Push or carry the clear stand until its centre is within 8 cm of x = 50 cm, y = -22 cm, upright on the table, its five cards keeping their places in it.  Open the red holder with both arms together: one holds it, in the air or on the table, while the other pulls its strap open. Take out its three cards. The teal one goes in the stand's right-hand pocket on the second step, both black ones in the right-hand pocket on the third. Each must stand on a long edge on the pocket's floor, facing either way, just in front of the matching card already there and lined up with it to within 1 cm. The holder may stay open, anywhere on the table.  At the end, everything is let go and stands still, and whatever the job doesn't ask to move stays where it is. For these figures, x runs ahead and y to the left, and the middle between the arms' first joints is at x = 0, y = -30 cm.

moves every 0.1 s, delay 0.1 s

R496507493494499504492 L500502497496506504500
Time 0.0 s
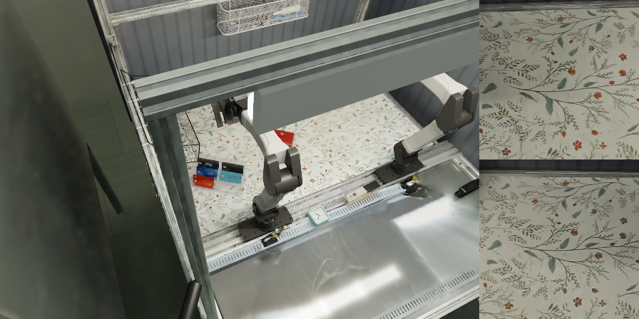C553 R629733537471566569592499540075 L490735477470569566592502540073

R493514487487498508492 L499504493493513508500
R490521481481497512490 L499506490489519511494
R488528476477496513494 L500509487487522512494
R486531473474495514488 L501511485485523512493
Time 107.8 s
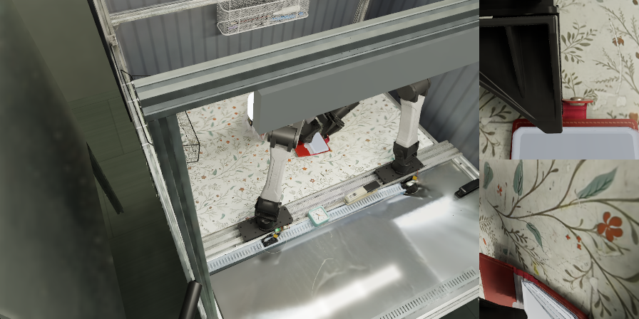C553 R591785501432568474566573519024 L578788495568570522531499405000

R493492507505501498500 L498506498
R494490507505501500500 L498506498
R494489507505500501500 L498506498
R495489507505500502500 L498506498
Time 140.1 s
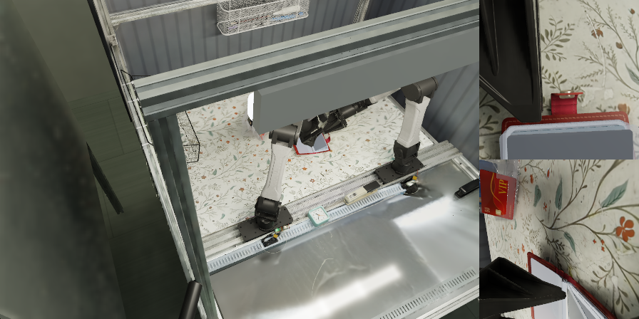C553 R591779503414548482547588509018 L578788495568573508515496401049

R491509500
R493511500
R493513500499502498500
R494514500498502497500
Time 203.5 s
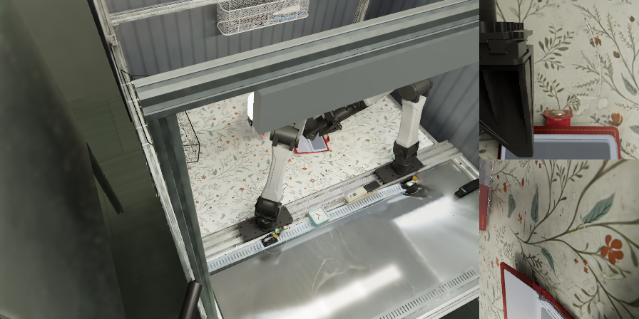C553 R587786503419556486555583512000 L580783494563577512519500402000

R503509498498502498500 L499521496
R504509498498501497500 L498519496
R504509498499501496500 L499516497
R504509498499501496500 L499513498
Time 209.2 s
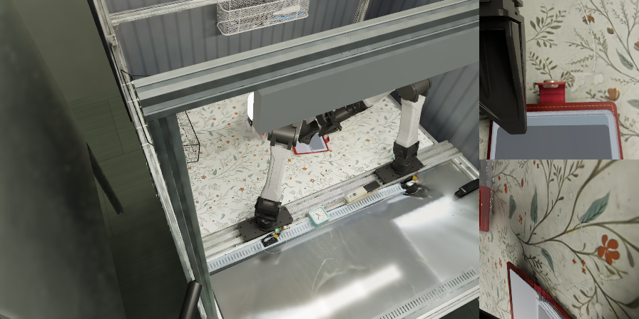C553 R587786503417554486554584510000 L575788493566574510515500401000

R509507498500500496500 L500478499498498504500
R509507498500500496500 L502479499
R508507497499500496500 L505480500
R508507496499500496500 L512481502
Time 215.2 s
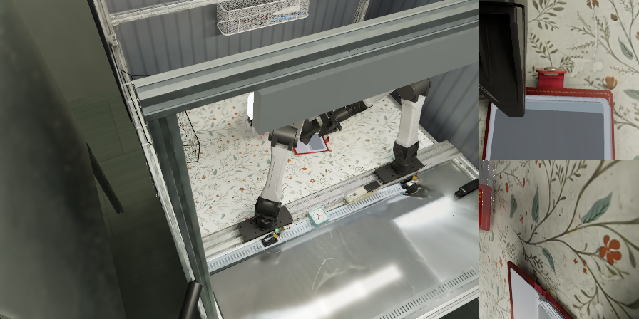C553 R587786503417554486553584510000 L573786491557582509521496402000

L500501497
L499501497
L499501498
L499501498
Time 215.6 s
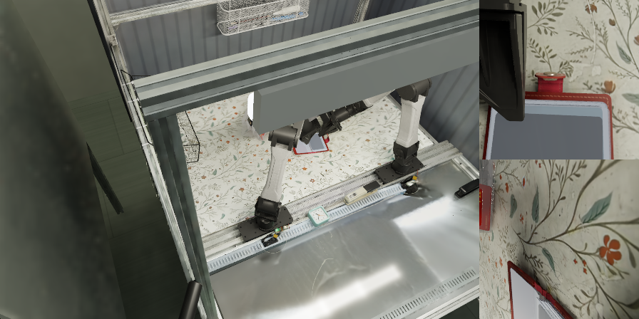C553 R587786503417554486553584510000 L574785491558581508521495402000

L499501498
L499501498
L499501498
L499501498
L499501498
R502498500500500498500 L500495501501501498500
R503495500500501496500 L501490504503502496500
R503495499500501496500 L501490504503502496500
R505494499501501497500 L505492505503502497500
R506494500 L508495506503502498500
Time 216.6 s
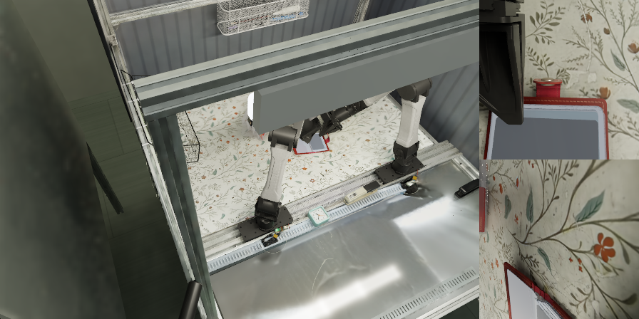C553 R588786503419557486556582509000 L575783491560579508520495402000

R506493500501500499500 L509497507503502498500
R504493499 L510498508503501498500
R503493500 L511500508
R502493500 L512502508
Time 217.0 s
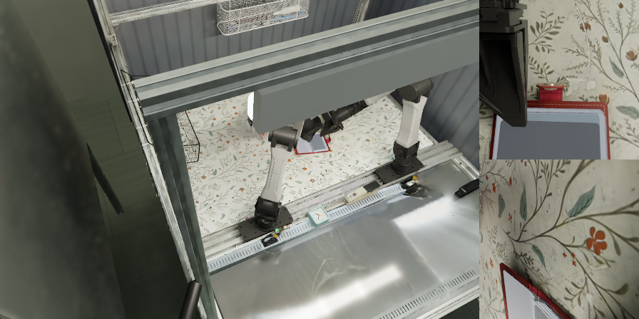C553 R589786503421559486559581508000 L576782491561579509519496402000

R502493500 L512503509
R501493500 L510505508
R501493500 L506506507
R499494500501499503500 L503508506
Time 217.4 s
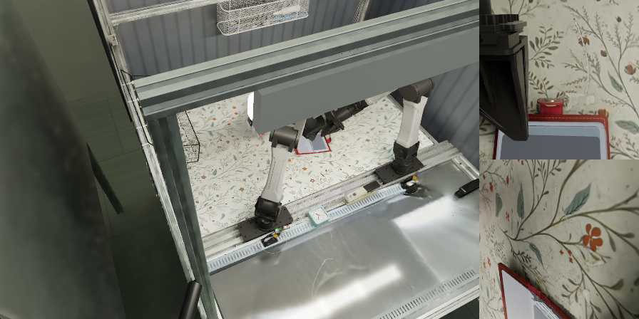C553 R590786503421560486560580508000 L579781492562578510518498402000

R498494501501499503500 L501509506
R497494501501499503500 L501509506
R497494501501499503500 L501509506
R497495501500499503500 L501509505
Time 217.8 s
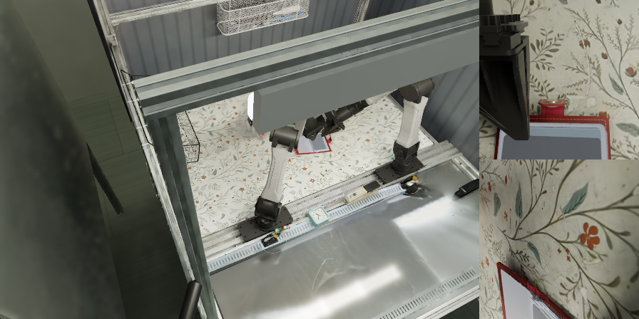C553 R590786503422561487560579509000 L580781493563577510518498402000

R497495501500499503500 L500508503
R497495500500499503500 L499505501
R497495500500499503500 L499502501
R497495500500499503500
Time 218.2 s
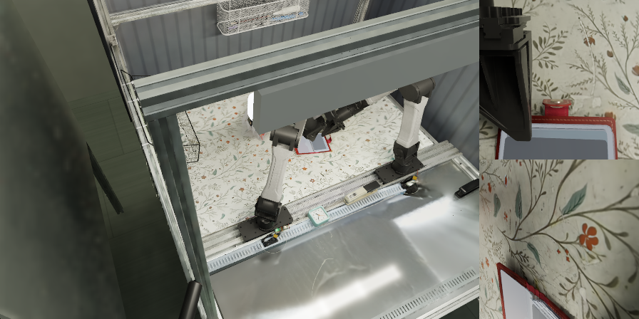C553 R590786503422561487560579509000 L580783493562578510518498402000

R497495500
R497496501
R497497501
R498498501
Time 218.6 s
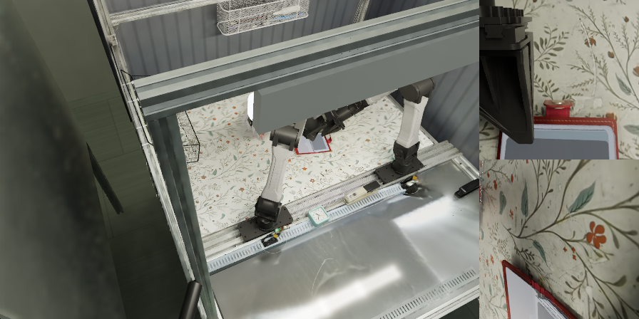C553 R590785503421559486558581509000 L580783493563577510518498402000

hold
hold
hold
hold
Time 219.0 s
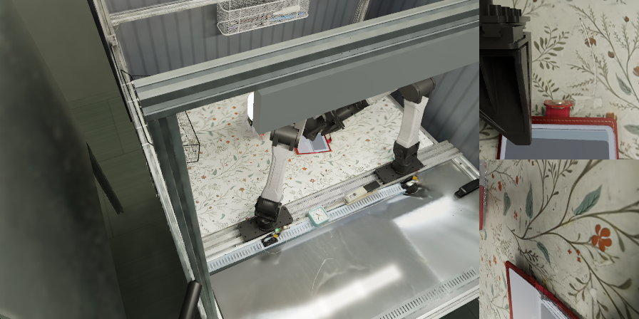C553 R590785503420559486558581510000 L580783493562578510518498402000

R500504500
R500508500
R501512500 L500505500
R502515499 L500508499
R503516497 L499509499
R504515495497500498500 L499510499
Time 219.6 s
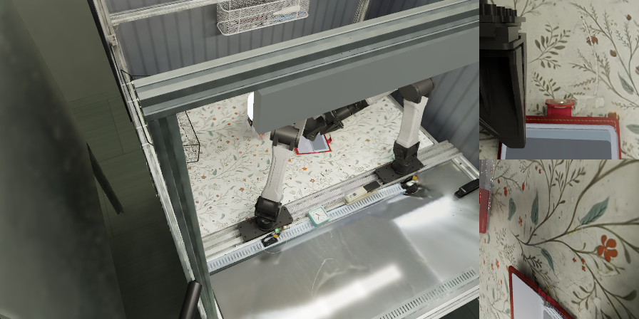C553 R589786504419558488556582512000 L580784494562578510518499402000

R504512496497500498500 L498512497
R503511496497500498500 L498514495
R503510496497500498500 L496515494
R503510496497500498500 L496516493
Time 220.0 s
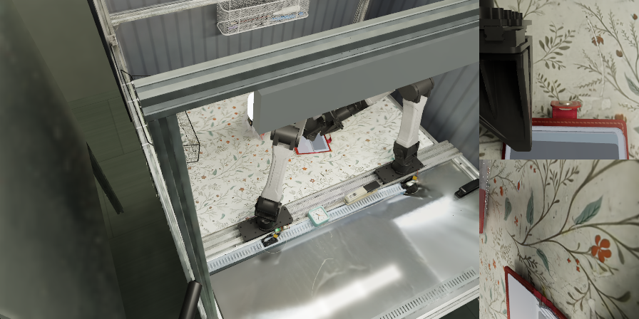C553 R589786504419557488556582512000 L580785495563577511518499402000

R503509496497500498500 L496514493
R504509496498501497500 L497511494
R504509497498501496500 L497509494
R504509497499501496500 L497509494
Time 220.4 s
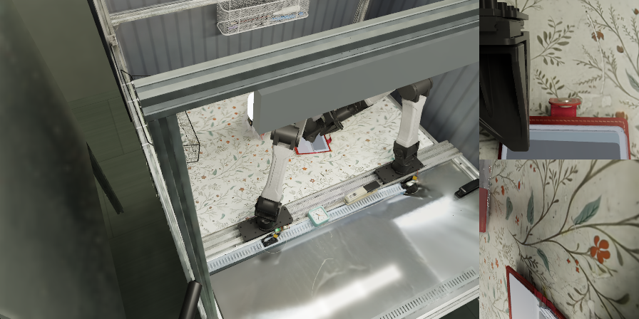C553 R589786504418556487555583511000 L580787494563577511518499402000

R504509498499501496500 L497509494
R504508498499501496500 L497509494
R504508498499501496500 L497509494
R504508498499501496500 L497508494
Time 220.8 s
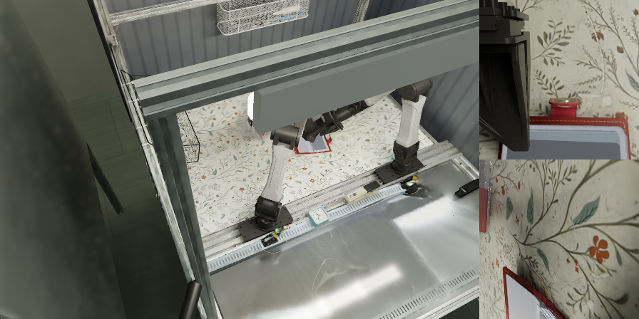C553 R589786504418555486554583510000 L580787494563577511518499402000

R504508498499501496500 L496508494
R504508498499501496500 L496508494
R504508497499501496500 L497508494
R504507498499501496500 L497508494
R504508498499501496500 L497508494
R504507498499501496500 L496508494
R504507497499501496500 L496508494
R504507498499501496500 L496508494
R504507498499501496500 L494509493
R504507497499501496500 L492510493
R504507498499501496500 L490511492498500502500
R504507498499501496500 L488511492498500503500
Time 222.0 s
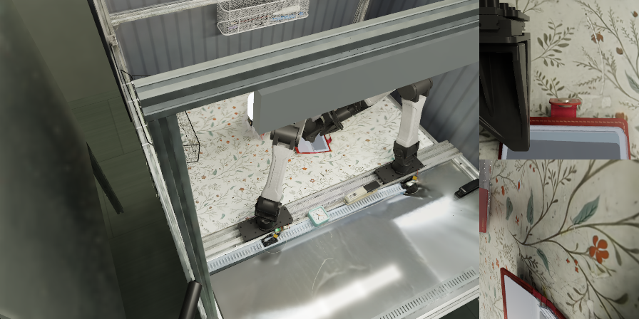C553 R589786504418555487554583510000 L580787494565575511518499402000

R504507498499501496500 L486511491498500504500
R504507498499501496500 L484511491498500504500
R504507498499501496500 L481511490497500505500
R504507497499501496500 L479511490497500506500
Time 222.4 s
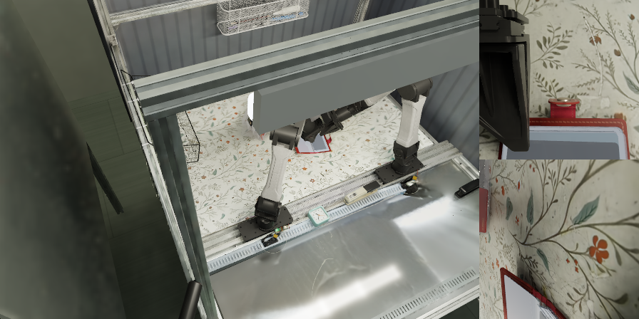C553 R589786504418555487554583510000 L580787494567574511517499401000

R504507497499501496500 L477511490496499506500
R504507498499501496500 L475511489496498507500
R504507498499501496500 L475512489496497507500
R504507498499501496500 L476512489496497508500
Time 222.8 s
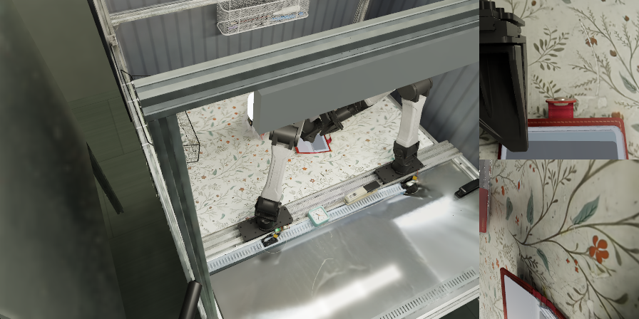C553 R589786504418555487554583510000 L580787494569572510515500401000

R504507498499501496500 L476512489495497509500
R504507498499501496500 L477512489495497509500
R504507498499501496500 L485506490496498506500
R504507498499501496500 L486506490495498506500
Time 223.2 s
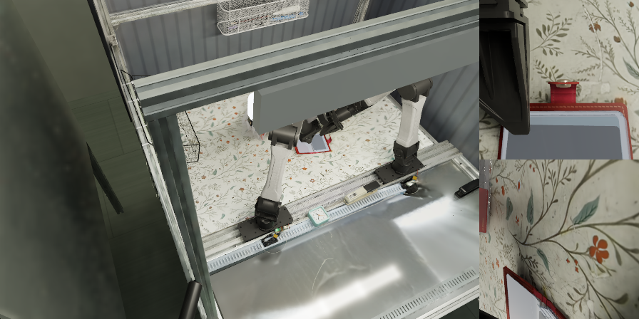C553 R589786504418555487554583510000 L577788494567574511516500401000

R504507498499501496500 L486506490495498506500
R504507498499501496500 L487506490495498506500
R504507498499501496500 L488505491496498505500
R504507498499501496500 L489505492496498505500
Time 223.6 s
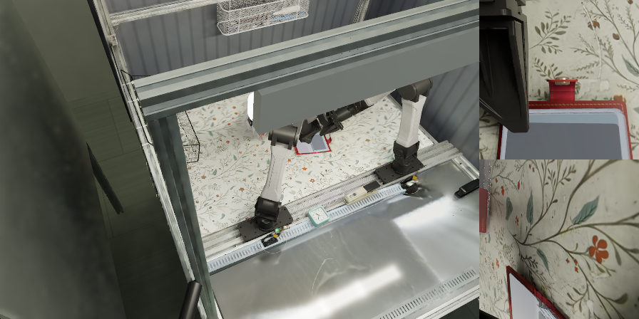C553 R589786504418555487554583510000 L577788494566574511516501401000

R504507498499501496500 L492505493496498503500
R504507498499501496500 L493505493496498503500
R504507498499501496500 L493505493496498503500
R504507498499501496500 L493505493496498503500
R504507498499501496500 L493505493496499503500
R504507498499501496500 L494505494497499502500
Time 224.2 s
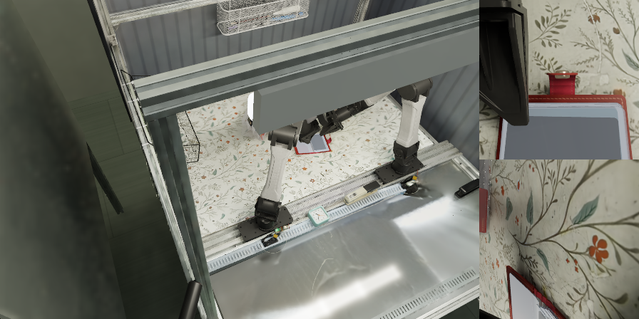C553 R589786504418555486554583510000 L576788494565575511516501401000

R504507498499501496500 L495505494497499502500
R504507498499501496500 L495505494497499502500
R504507498499501496500 L495505494497499502500
R504507498499501496500 L495505494497499502500
R504507498499501496500 L495505494497499502500
R504507498499501496500 L495505494496499502500
R504507498499501496500 L495505494497499502500
R504507498499501496500 L495505494497499502500
R504507498499501496500 L495505494497498502500
R504503499499502496500 L495505494496499502500
R503498500499502496500 L495505494496499502500
R504493500499502496500 L495505494496499502500
R504489499500502497500 L495505494496498502500
R504489500500502497500 L495505494496498502500
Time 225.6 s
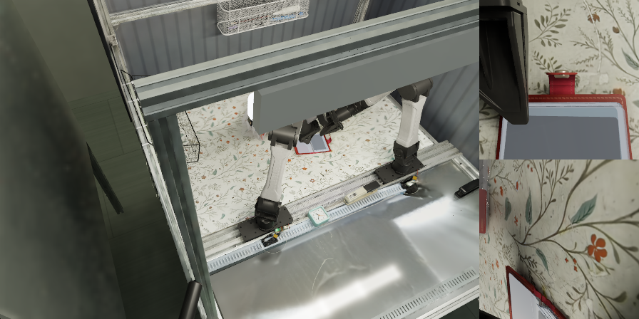C553 R590786504419557487557582508000 L575788494564576511516501401000

R502489500 L496505495497499502500
R500489501 L496505495497499501500
R499489502 L497505496497499501500
R499489502 L497505496497499501500
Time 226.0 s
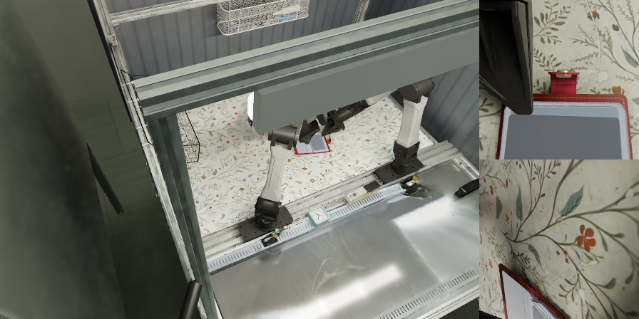C553 R590786503420559487559581507000 L575788493564576511516501401000

R498489502 L497505496497499501500
R498490502502500502500 L497505496497499501500
R496490503503499504500 L498505496
R494488504504499506500 L500504497
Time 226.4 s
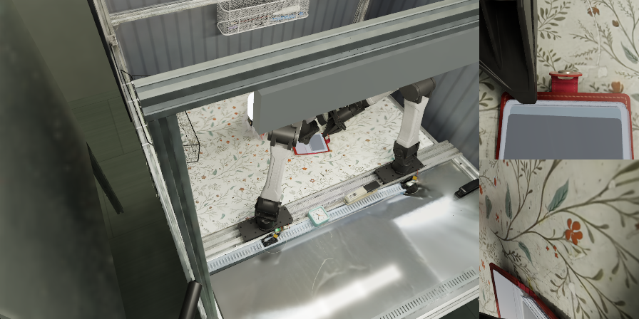C553 R592787502423562487562578504000 L574788493563577511517500401000

R493488505504498506500 L501504497
R493490504503498506500 L501504498
R494492504502499505500 L501504498
R495493503502499504500 L501504498
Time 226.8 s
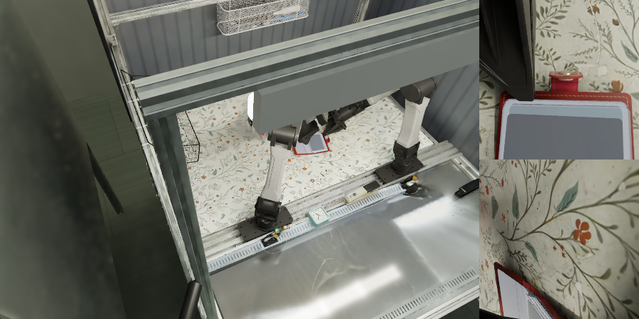C553 R591785503422561488561579506000 L574788493563577511517500402000

R496494502501499503500 L501504498
R497496502 L501504498
R498497502 L501504498
R498498502 L501504498
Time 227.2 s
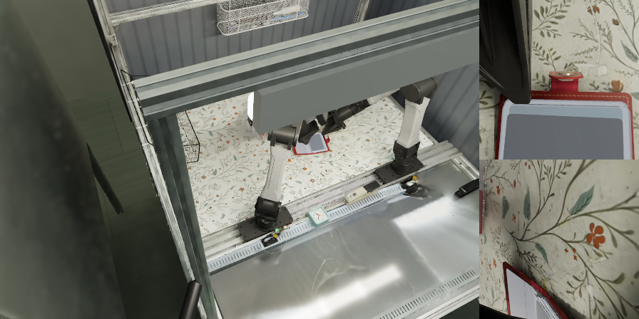C553 R590784503420559488558581508000 L574788493563577511517499402000

R499499502 L501504498
L501504498
L502504498
L501504498
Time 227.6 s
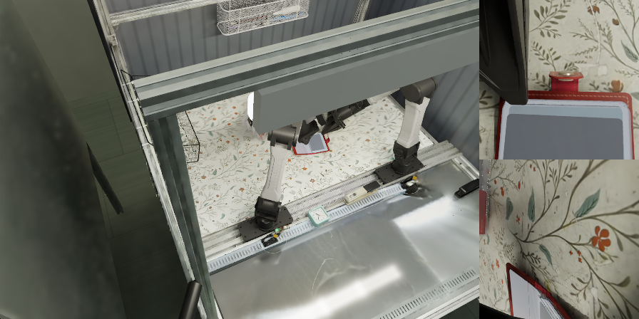C553 R590784504420559488558581508000 L574788493563577511517499402000

R502502500 L501504498
R504503499 L501504498
R506504499 L501504498
R507505497 L502504498
R506505497 L502504498
R506505497 L501504498
R505508496 L501504498
R505510495 L502504498
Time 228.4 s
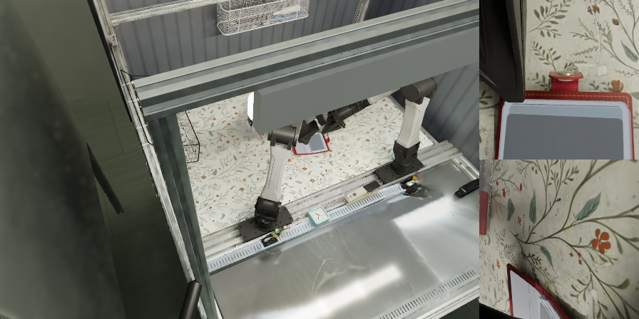C553 R590784504420558489558581509000 L574788493563577511517499402000

R505513496 L502504498
R506516495 L502504498
R506516494 L501504498
R507515493497500498500 L502504498
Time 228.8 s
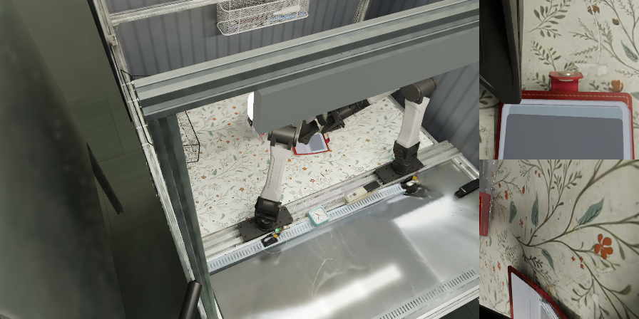C553 R590784505419558489557582510000 L574788493563577511517499402000

R507513493497500498500 L502504498
R506512494497500498500 L502504498
R507512493497500498500 L502504498
R507512493497500498500 L502504498
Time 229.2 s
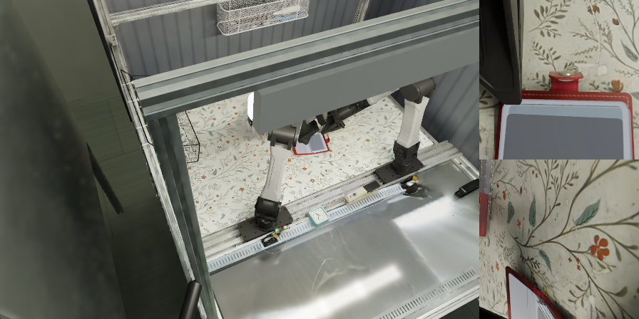C553 R590785505419558489557582510000 L574788493563577511517499402000

R506510493497500498500 L502504498
R503506496 L502504498
R501502499 L502504498
R501502499 L502504498
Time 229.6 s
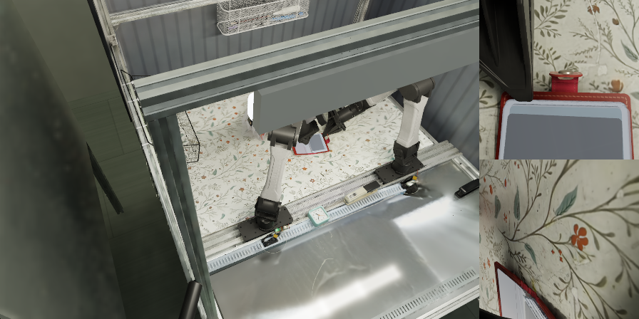C553 R591787503420558488558581509000 L574788493563577511517499402000

R501502499 L502504498
R501502499 L502504498
L502504498
L502504498
L502504498
L502504498
L504499500499501500500
L507493501499502500500
L507485502
L510477504500502498500
L514477508503503495500
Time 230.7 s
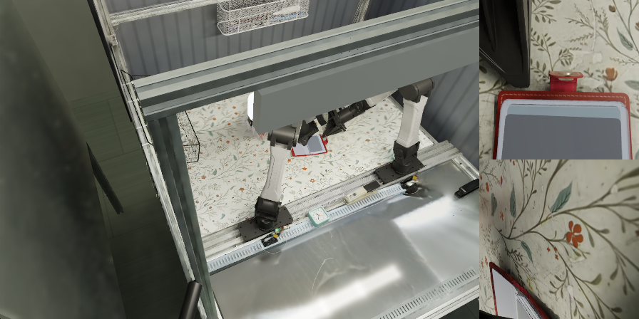C553 R592788503420559487558581508000 L570788490557582506519494402000

L519478513506504492500
L523478519509504490500
L526477522510504489500
L527477523511504488500
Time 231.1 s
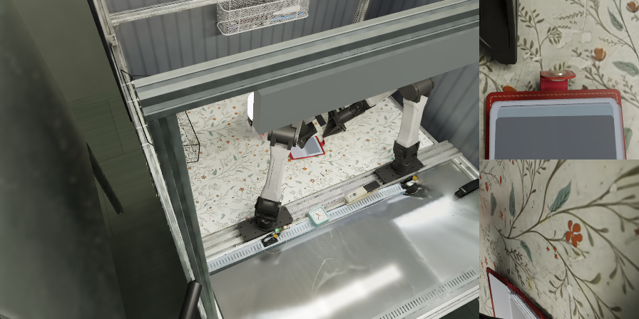C553 R592788503420559487558581508000 L568788487554584502520490403000

R499499501 L527477524512504488500
R499499501 L527479524512504488500
R500499501 L525480522511504488500
L522484519510503490500
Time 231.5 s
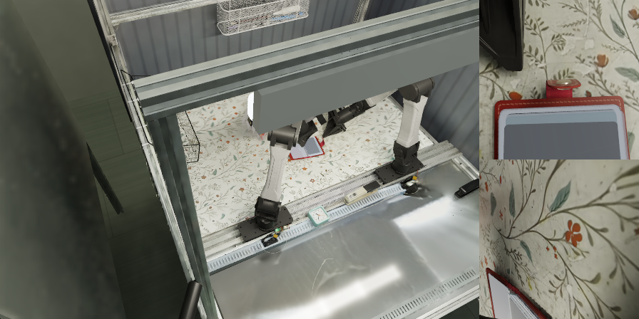C553 R592788503420559487558581508000 L570786490557582505519493402000

L517488513507503492500
L511492508505502495500
L506494506503501497500
R499499501 L502496504
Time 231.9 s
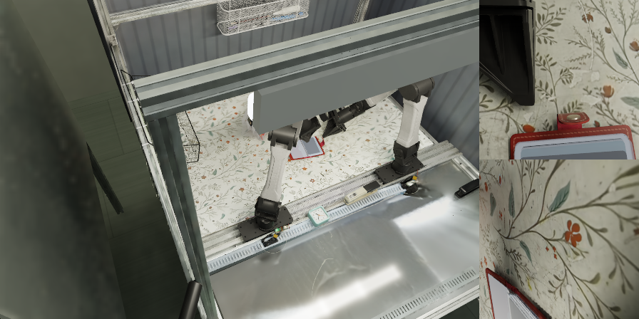C553 R592788503420559487558581508000 L574784492562578507517496401000

R499498501 L500497502
R499498501 L499499500
L498499499
R499498501 L498499499
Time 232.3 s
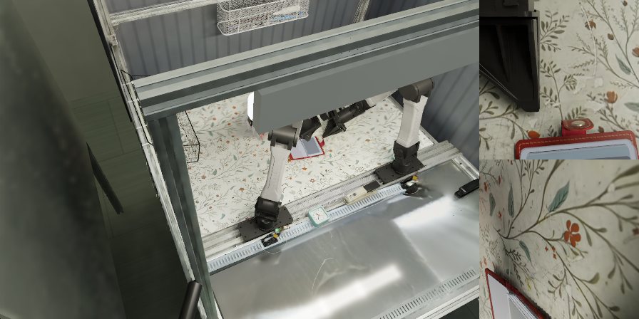C553 R592788503420559487558581508000 L575783493563577508516497401000

R499498501 L498499499
R499498501 L498499499
R499498501 L498499499
R499499501 L498500499
R499499501 L498501499
R499499501 L498501499
R499499501 L498501499
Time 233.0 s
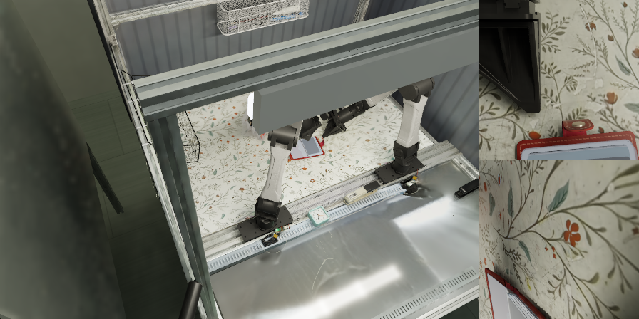C553 R592788503420559487558581508000 L575783493563577509516498401000

R498494503502500502500 L496501496501497500500
R497488504504500503500 L493501493502495500500
R497484506506500504500 L492502490503493500500
R496482506506500504500 L491504491504491499500
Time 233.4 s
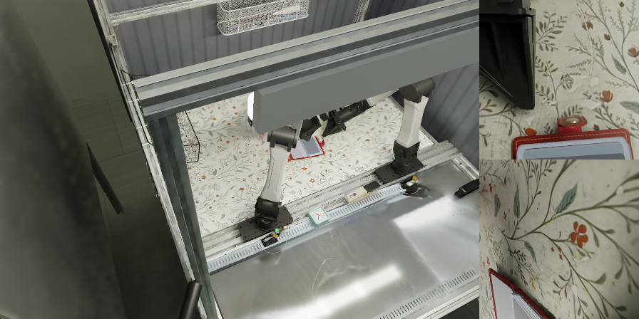C553 R592786503419558489557581510000 L574782491563577510518498402000

R498489504504500502500 L495505497503493499500
R499495502 L497505501502495500500
R494500497500498500500 L499504505502497500500
R488501492499497500500 L499505504
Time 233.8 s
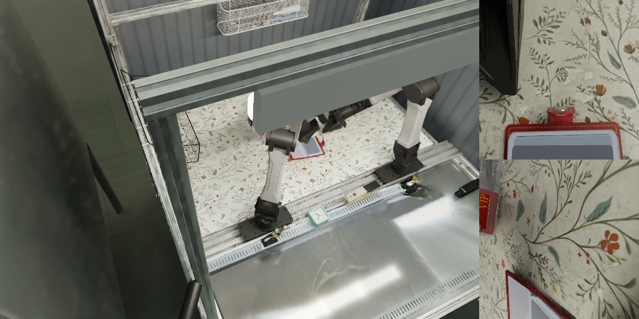C553 R591782505418556491555582513000 L573782489563577515523501403000

R489501494 L499506502
R487503492498497499500 L498506500
R488504494498498499500 L498506499
R487504494498498499500 L498505498
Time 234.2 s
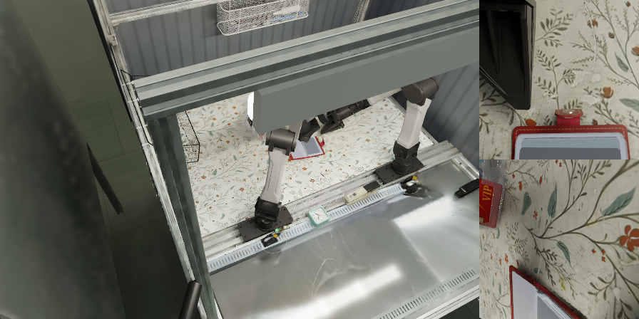C553 R588782502418556489555582515000 L573782490563576517524502403000

R491506495498498499500 L499503499
R493507496497499499500
R493507497497499499500
R491507495498498499500
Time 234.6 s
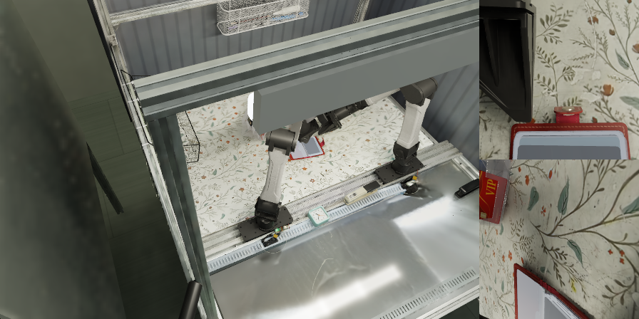C553 R585781501419557486554582516000 L572783490562576517524502403000

R490507494498498499500
R490507495498498499500
R493507497
R496506499
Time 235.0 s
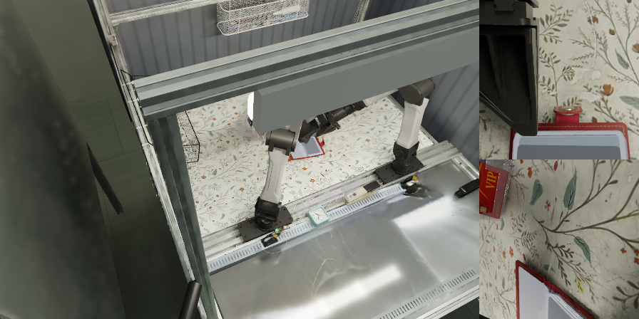C553 R583782499419557484554582517000 L572783490562576517524502403000

R497506500
R498506500
R498506500
R498506500
R498505500
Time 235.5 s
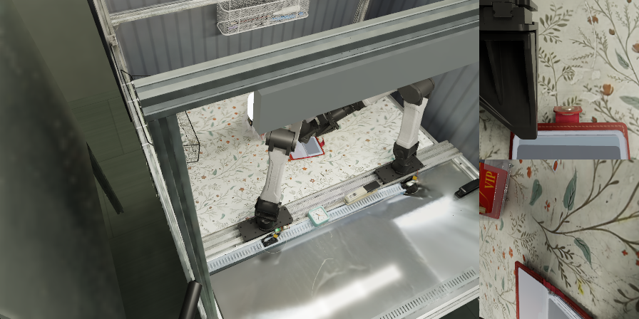C553 R583782499419557484555582516000 L572783490562576517524502403000

R498503500
hold
hold
hold
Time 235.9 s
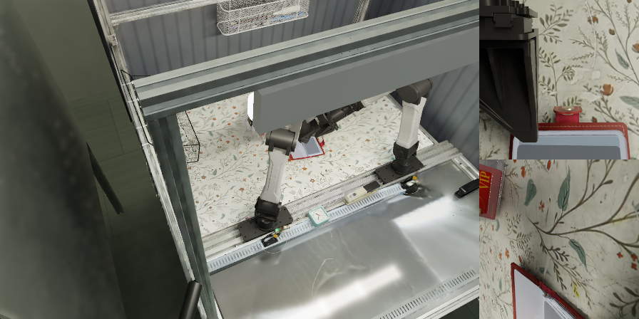C553 R582783499420557483555582516000 L572783490562576517524502403000

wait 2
R501503498499500499500
R502506498498500498500
R502509497497500497500 L500505499498500500500
R502511496497500497500 L499510498
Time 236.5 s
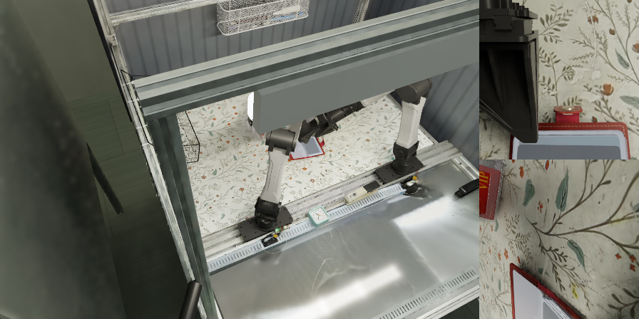C553 R582785499420558483556582515000 L572783490562576517525502403000

R502510496497500497500 L499513497496500501500
R502509496497500498500 L499515496496500501500
R502507497497500498500 L500514497496500501500
R502507497 L500512497497500501500
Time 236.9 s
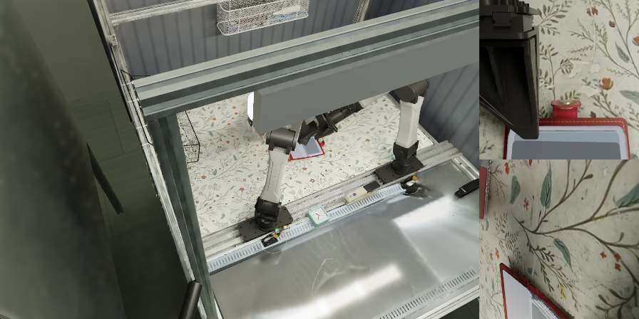C553 R582786498421558481557581513000 L572785489562577515525500403000

R503507497 L500512497497500501500
R504507497 L500513497496500501500
R504507497 L500512497497500501500
R504507497 L500512497497500501500
